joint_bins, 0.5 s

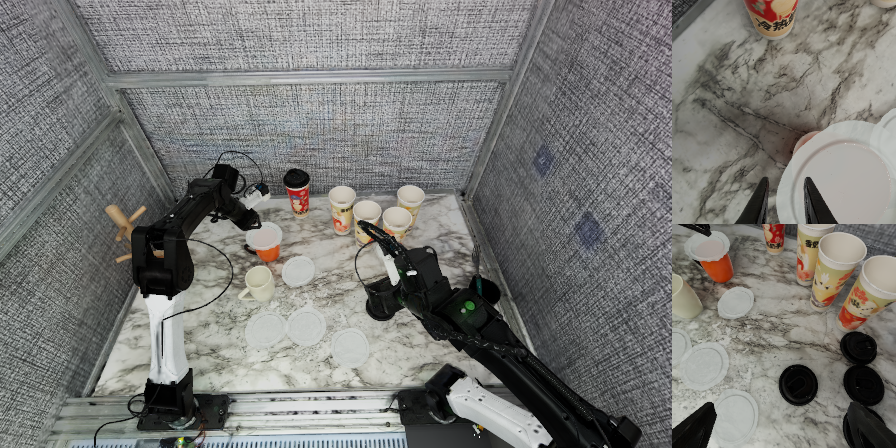R joints 36 44 48 -45 8 7, 218 -177 234, 69 32 -65, 42 -91 1, 93. L joints -6 130 115 -54 17 35, 515 196 113, 30 -33 -89, -71 -70 1, 25. Camera -170 -67 874, 66 0 -75, -2 -100 -2

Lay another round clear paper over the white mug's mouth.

128 128 128 128 128 128 255 116 112 141 91 120 123 72
